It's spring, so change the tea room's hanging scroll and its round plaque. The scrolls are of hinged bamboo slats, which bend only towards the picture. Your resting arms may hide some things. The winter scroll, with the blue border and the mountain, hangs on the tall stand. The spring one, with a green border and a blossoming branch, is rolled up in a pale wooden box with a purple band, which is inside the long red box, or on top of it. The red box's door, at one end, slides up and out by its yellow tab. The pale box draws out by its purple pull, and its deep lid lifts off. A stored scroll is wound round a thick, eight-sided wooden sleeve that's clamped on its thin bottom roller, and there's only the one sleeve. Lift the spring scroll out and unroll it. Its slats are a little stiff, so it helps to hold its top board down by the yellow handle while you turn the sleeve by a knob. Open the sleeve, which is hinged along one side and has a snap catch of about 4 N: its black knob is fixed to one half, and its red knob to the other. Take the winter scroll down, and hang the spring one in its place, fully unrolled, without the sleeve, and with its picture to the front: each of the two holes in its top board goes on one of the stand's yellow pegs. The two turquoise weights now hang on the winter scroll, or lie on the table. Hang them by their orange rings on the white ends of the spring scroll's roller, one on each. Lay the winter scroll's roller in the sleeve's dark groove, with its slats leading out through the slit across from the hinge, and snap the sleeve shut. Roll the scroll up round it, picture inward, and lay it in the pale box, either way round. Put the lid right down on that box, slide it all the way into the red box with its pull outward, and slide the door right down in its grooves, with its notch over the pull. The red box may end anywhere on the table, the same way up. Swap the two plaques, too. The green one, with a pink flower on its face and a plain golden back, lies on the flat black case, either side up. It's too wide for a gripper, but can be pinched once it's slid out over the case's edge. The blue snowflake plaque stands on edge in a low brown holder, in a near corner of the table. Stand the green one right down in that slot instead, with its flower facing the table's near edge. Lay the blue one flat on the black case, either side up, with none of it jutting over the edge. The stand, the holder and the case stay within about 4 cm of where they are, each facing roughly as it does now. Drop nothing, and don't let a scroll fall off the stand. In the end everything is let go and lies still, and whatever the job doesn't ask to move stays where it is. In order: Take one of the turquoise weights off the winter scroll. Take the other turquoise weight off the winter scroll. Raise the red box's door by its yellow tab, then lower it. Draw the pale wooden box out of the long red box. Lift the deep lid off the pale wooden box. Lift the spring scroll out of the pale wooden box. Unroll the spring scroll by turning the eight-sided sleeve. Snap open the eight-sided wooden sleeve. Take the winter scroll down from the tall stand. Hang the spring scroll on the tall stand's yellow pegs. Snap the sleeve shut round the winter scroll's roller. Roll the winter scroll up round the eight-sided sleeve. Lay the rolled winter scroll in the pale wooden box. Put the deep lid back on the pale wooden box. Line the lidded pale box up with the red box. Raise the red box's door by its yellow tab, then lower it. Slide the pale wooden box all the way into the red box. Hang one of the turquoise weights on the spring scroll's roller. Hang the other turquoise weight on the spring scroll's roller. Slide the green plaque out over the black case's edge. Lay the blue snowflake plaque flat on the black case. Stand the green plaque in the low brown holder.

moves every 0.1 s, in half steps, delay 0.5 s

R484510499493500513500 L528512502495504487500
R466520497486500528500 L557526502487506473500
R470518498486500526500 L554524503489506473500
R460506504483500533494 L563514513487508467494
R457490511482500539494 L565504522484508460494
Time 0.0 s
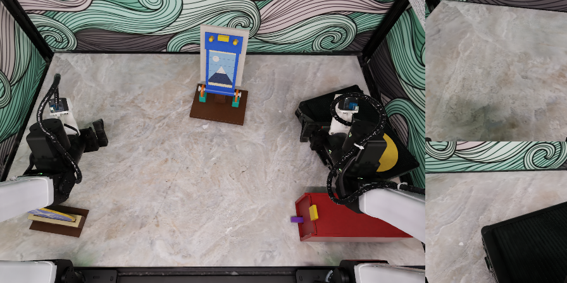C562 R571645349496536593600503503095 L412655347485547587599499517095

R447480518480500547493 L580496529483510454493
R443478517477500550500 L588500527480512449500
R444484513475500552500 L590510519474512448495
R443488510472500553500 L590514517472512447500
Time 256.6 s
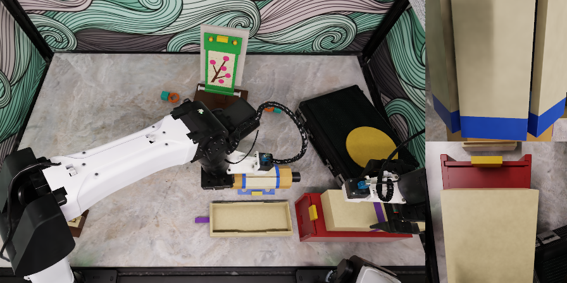C562 R579635287475597502499498600094 L507650305521598500501500400024

hold
R498520502 L493506474505502505490
R494540501500502500500 L487514446508502510490
R494538501 L484516421511500515490
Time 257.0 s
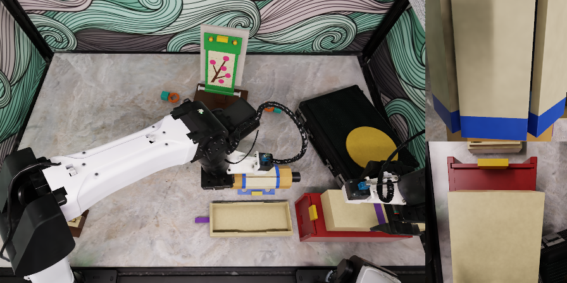C562 R579635287474597501499499600094 L507650305521598500501500400024

R495526503 L487504405514502513490
R498510508505504497500 L496486434514500503490
R495516505 L494504468513496499490
R493524503 L493528492511494496490
R492532500 L493530503509494498490
R493534503 L498514502507496497490
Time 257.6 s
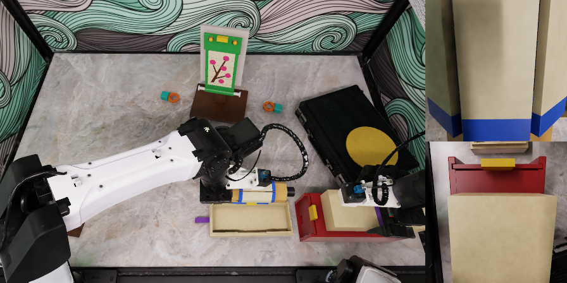C562 R579639286474597500499500600094 L505655294511599501498501400024

R489546504 L507506508508498493490
R487556505 L507512506508498493490
R489548506 L502514502505498497490
R496530509504504499500 L498520502
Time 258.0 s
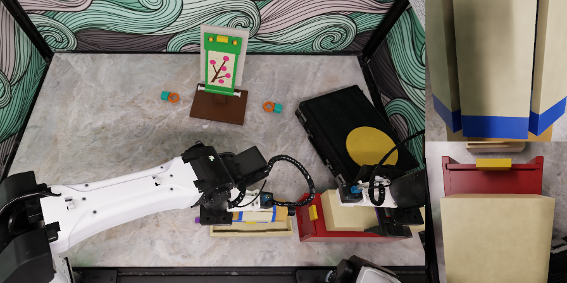C562 R578641286475597500499499600094 L503659289509600504498504400024

R500514510506504499500 L498524502
R498510508 L496524501
R497510504 L496518499
R496510501 L496514499
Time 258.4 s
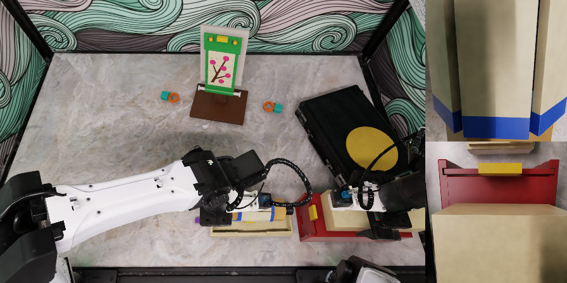C562 R576647285474597499498501600094 L504660289512599505500505400024

R496508501 L496512499
R496504501502502500460 L495520493
R496500501500502502460 L495526487
R496500501500500502460 L495524487
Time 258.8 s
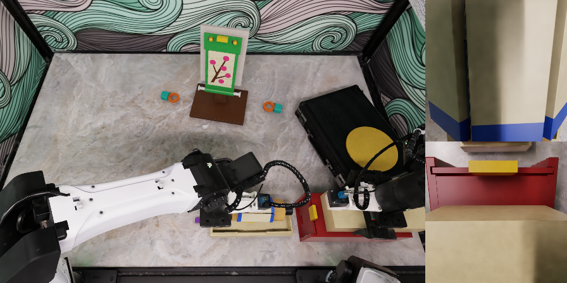C562 R577648287475597501499499600094 L505662290513599506500506400024

R498500502500500502460 L494516489
R498500502500500502460 L497510495
L501510496
L507512497
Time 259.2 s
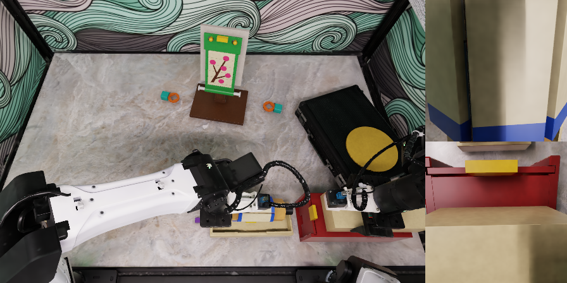C562 R576649287476597502500498600082 L505663289513599506500506400024

L507512497
L505510497
L505516497
L504522499
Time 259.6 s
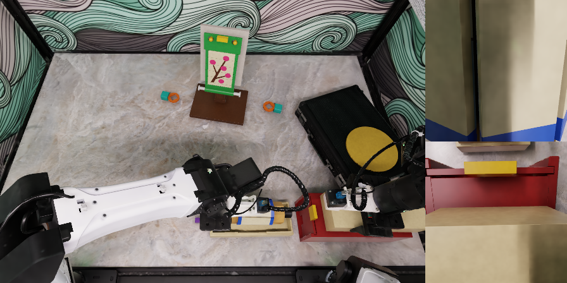C562 R576649287475597502500498600082 L505664288513599506500506400024

L504526499
L500530498
L499528496
L495528495
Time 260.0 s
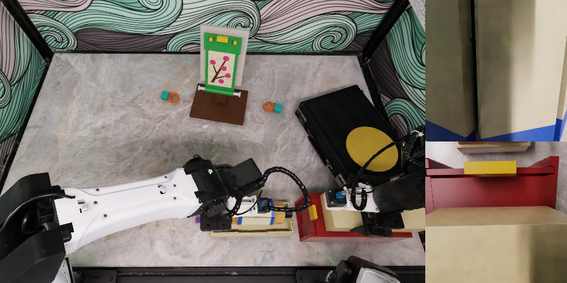C562 R576649287475597502500498600082 L505664288513599506501506400024

L493526494
L491524494501502506490
L491524494501502506490
L491524494501502506490
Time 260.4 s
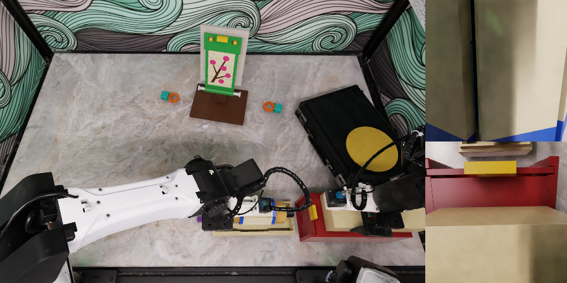C562 R576649287475597501500499600082 L506665288514599507501507400024

L491522494499500506490
L491518494499500506490
L491514494499502506490
L491508496
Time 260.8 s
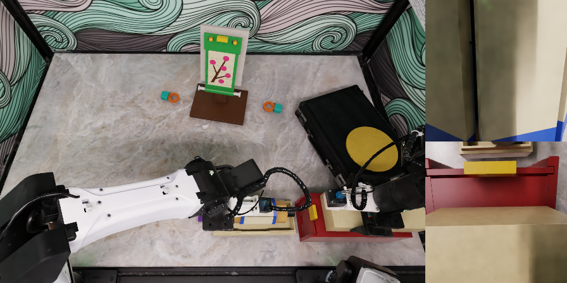C562 R576649287475597501500499600082 L507666289515599507501507400024

L491508496
L491508496
L493508496
L493508496
